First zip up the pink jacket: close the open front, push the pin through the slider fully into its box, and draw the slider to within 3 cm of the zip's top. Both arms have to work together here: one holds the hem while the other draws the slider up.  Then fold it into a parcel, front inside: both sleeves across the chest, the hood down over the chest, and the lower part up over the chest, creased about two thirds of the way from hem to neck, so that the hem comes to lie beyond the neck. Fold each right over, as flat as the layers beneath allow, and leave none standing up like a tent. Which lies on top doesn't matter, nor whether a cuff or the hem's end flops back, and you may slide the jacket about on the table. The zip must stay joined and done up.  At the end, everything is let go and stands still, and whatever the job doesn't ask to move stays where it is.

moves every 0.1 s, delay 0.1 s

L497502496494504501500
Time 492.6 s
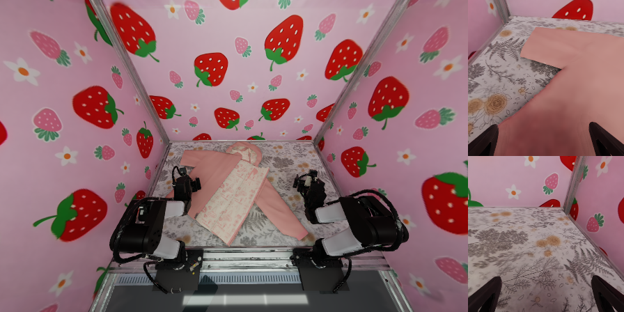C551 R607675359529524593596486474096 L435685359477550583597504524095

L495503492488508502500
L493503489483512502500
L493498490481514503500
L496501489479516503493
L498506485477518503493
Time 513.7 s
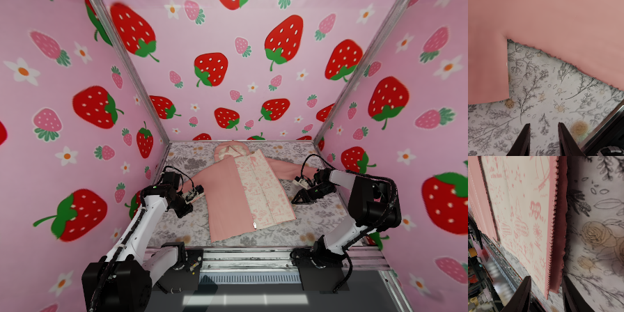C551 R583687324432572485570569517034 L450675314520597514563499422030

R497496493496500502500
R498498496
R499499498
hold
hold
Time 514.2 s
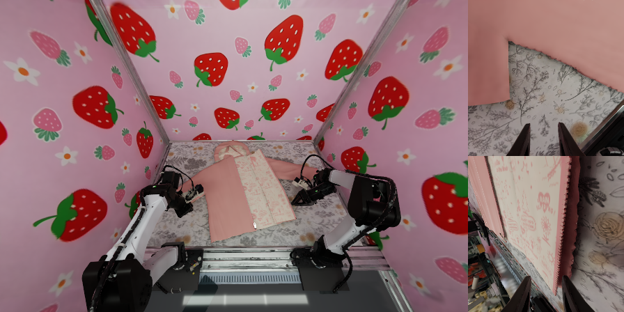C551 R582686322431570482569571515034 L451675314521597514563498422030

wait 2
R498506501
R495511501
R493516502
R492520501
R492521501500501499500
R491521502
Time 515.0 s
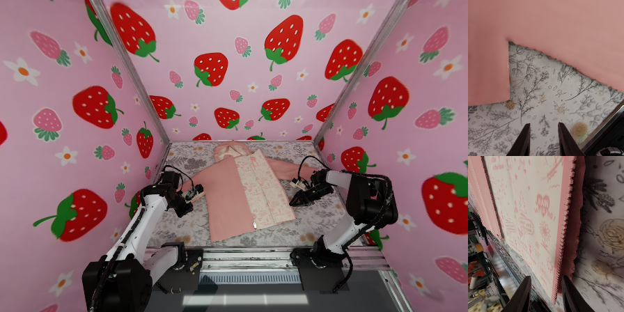C551 R580690322431570481568571516034 L451675314521597515563498422030

R494511503501501499486
R496502503501502500486
R497492502501502500487
R496485501501502500493
R493476500502502498491
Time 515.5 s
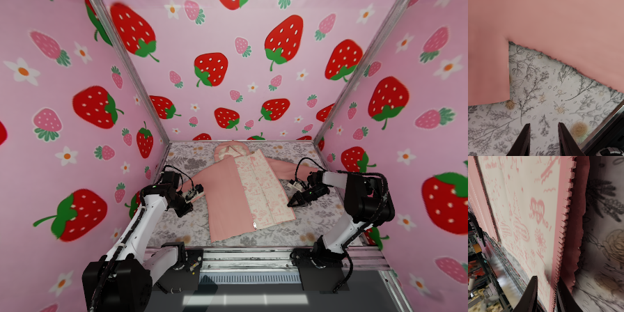C551 R578691322432571480569571516017 L451675314521597515563498422030

R490468500502502496494
R487467499504502489500
R486469498504502483500
R487474496504503477500
R489478496504505474500
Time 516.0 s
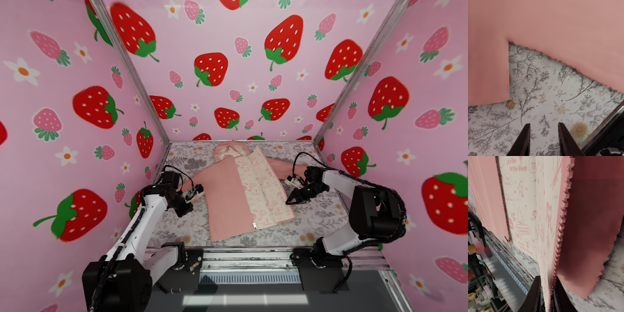C551 R570678321443580483577560524014 L451675314521597515563498422030

R490483498504506472500
R490485499505507471500
R490487501507508471500
R489488502508509471500
R489490504510510471500
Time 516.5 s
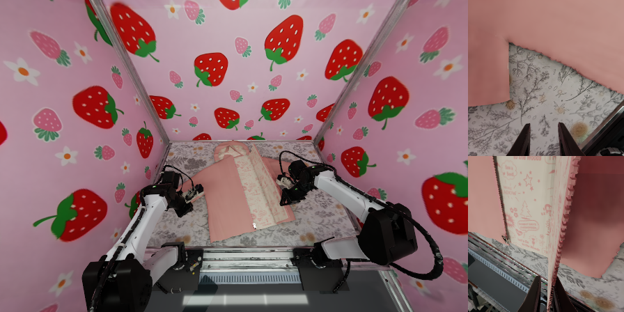C551 R561673317468594485589535529014 L451675314521597515563498422030

R487491506512510471500
R487494507512510472500
R486498508512510472500
R486501509513510472500
R485502508514509472500
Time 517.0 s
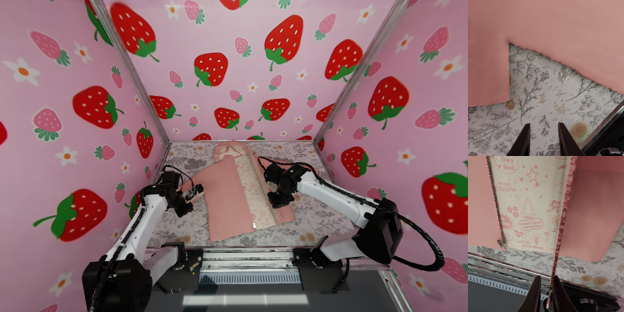C551 R549671313503600493595499531014 L451675314521597515563498422030

R485504509515508472500
R485505509516508472500
R487508509515508476500
R488509508514507479500
R489511508512506486500
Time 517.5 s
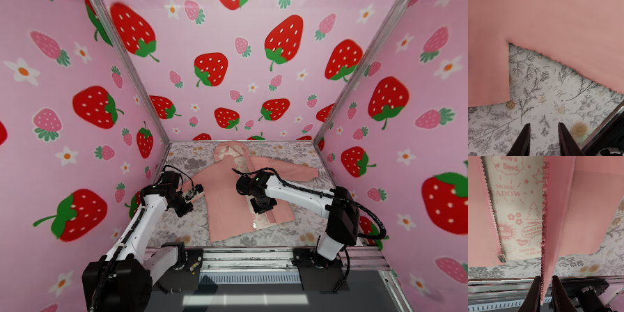C551 R539676311532595500591470529014 L451675314521597515563498422030

R487512508511505491500
R487515508510504495505
R486518508509503497505
R486522509509503499512
R484525510509502500510
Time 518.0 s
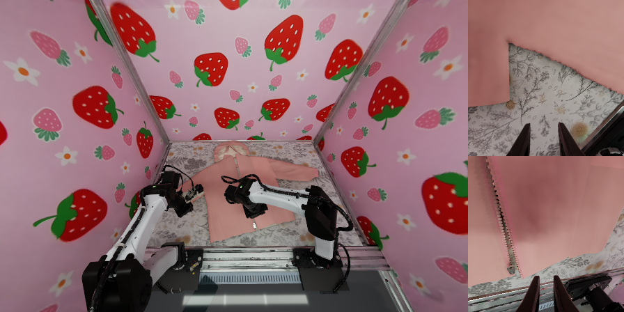C551 R534683309538592501589463527022 L451675314521597515563498422030

R480518510509502501510
R477511508509502501506
R476503508509502502505
R478498508508502502500
R483496507507502500500
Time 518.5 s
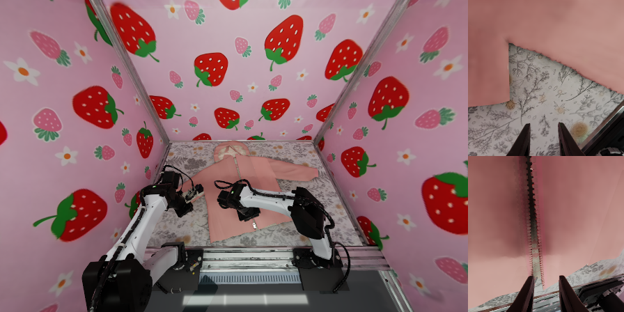C551 R526686308536593504590464526028 L451675314521597515563498422030

R486496505506502499500
R494491504505500502500
R500484505505498505500
R503478506504496508500
R503472507505494512500
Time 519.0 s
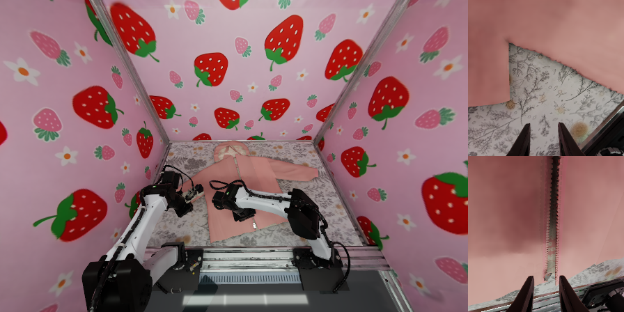C551 R523684307533594505590467528028 L450675314521597515563498422030

R500475509505496511500
R499484510505497508500
R498494510505499505500
R498498510505500504500
R499498510505501503500
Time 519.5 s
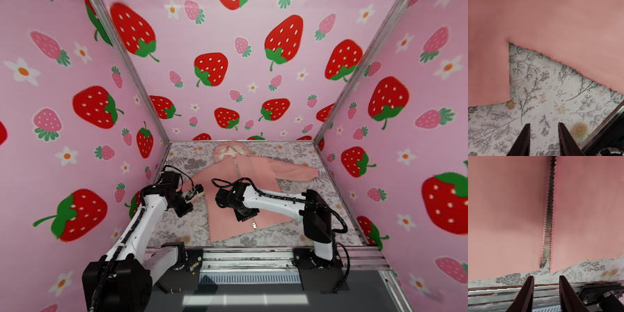C551 R523679307527596506591472532028 L450675314521597515563498422030

R499497510505501503500
R500496510505501503500
R500495508505501502500
R500495507504500501500
R500497504
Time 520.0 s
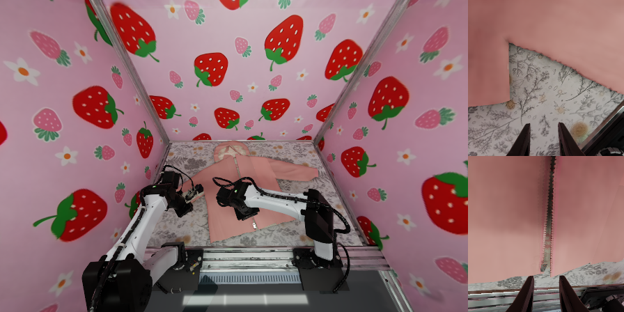C551 R523679309525596509592474531028 L450675314521597515563498422030

R500499503
hold
hold
hold
hold
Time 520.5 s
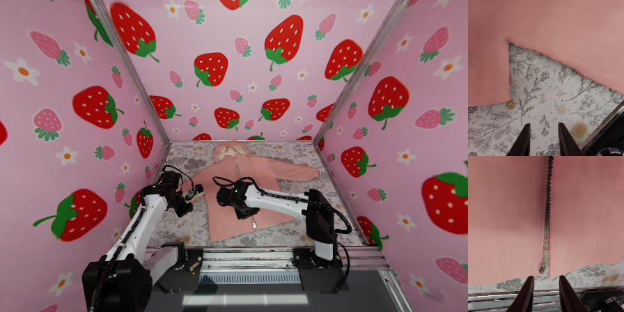C551 R523679309525596511591473531028 L450675314521597515563498422030

R507502497498497507496
R513505495497494514500
R519506492495492520491
R512505492494490526492
R503507493494489527489 L513504494502506499500
R499510492493488525492 L527508489504512498500
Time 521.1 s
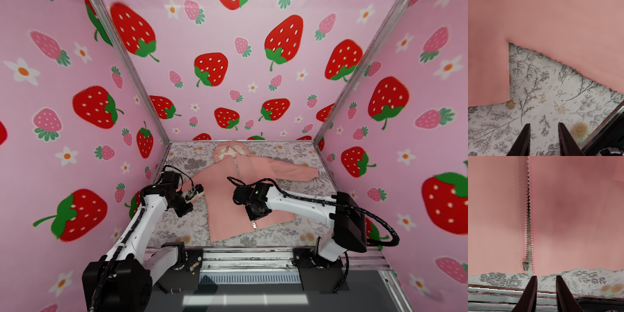C551 R535680307507599508593491536019 L451674314521597515563499422030

R494509493494488522495 L532510486504513497500
R495508492494488521493 L535512483504514496500
R497507492495488522493 L537513484504514495500
R497505492495489521495 L535512485504513494500
R498504492495488521500 L536512485504513494500
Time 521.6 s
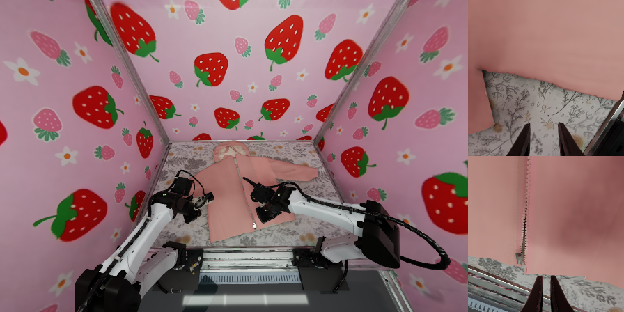C551 R541683305483599502589514544010 L466678308527595516541503409030

R497504492495487523500 L538512486505513493500
R497505491495488521500 L537511487504512493500
R493502493496490516500 L537511487504512493500
R486499495498491512500 L539511488505512493500
R485498496499493509500 L536510489505512493500
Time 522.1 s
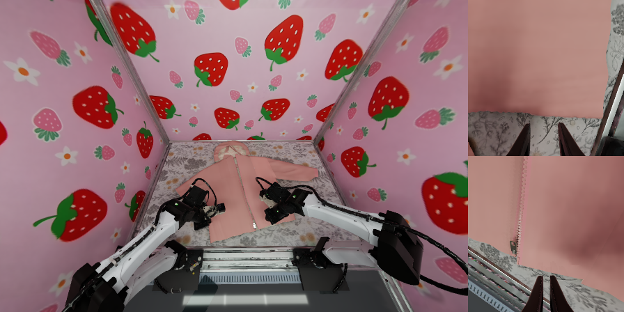C551 R544684304469595497582528550009 L480682301535593513521506402030

R488499496498495507500 L537511489506512494500
R490500496498496506500 L536510491506511494500
R490500496498497505500 L535511491506511495500
R492501497498497504500 L523509496504506496500
R495501498499498503500 L519507499504504496500
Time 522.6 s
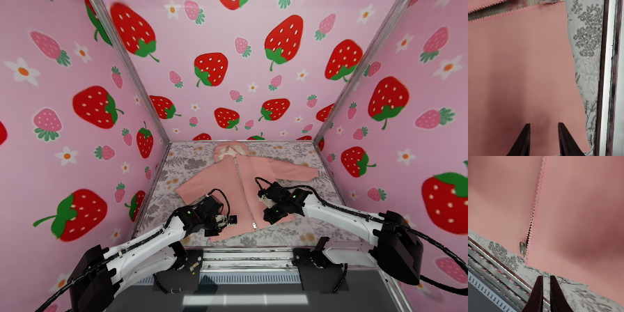C551 R542684304465594496579532552009 L492685296541590511505510401030

R497502498 L517506499504504496500
R499503498 L517508496504506497500
L515508496503505497500
L512507497503504497500
L511506498502503498500
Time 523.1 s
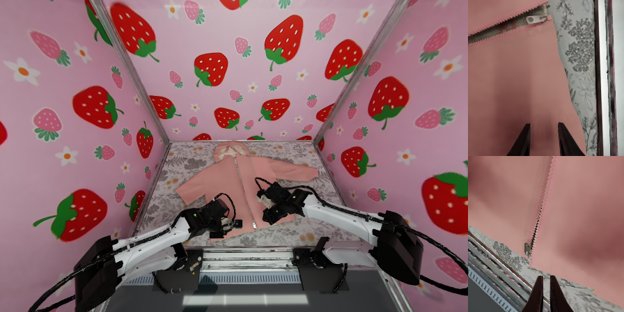C551 R541684303463593495578534552009 L498687295545589511498513401030

L510505498502503498500
L510506497502503498500
L510504498503503498500
L507504498502502498500
L504504499
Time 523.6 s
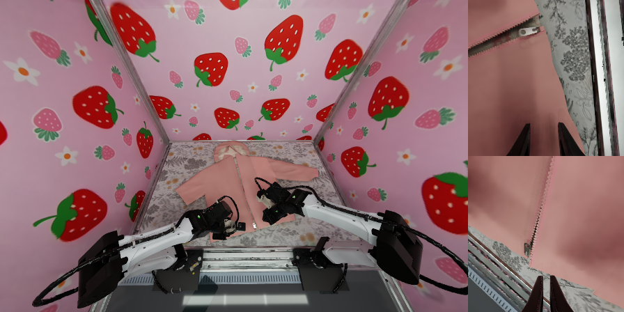C551 R541684303463593495578534552009 L501688294546588511494515401030

L502504500
L501504500
L500504499
L500504499
L500504499
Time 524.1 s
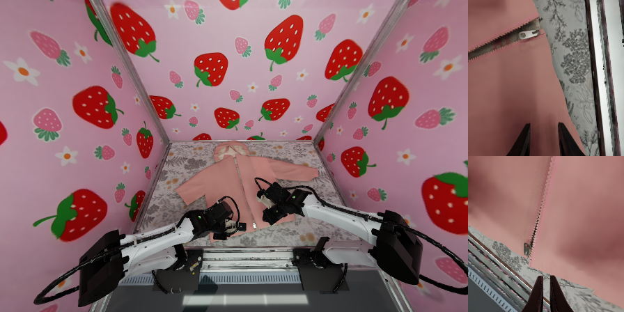C551 R541684303463593495578534552009 L501688294547588511494515401030

L500502500
hold
hold
hold
hold
